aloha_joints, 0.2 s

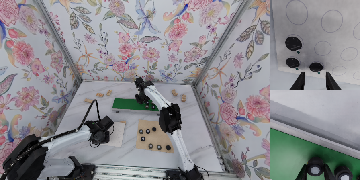R joints 28 146 136 -69 2 8, 476 -50 63, 20 8 -98, 35 -94 -1, 28. L joints -37 80 38 -45 -4 -47, 176 190 30, 9 2 -100, 18 -98 0, 37. Camera -44 -36 809, 65 4 -76, 6 -100 -1
[-0.649, 1.390, 0.663, -0.786, -0.065, -0.817, 0.39, 0.497, 2.542, 2.381, -1.203, 0.037, 0.144, 0.30]

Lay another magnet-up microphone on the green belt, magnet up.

[-0.647, 1.388, 0.664, -0.784, -0.062, -0.814, 0.39, 0.496, 2.528, 2.366, -1.192, 0.040, 0.143, 0.23]
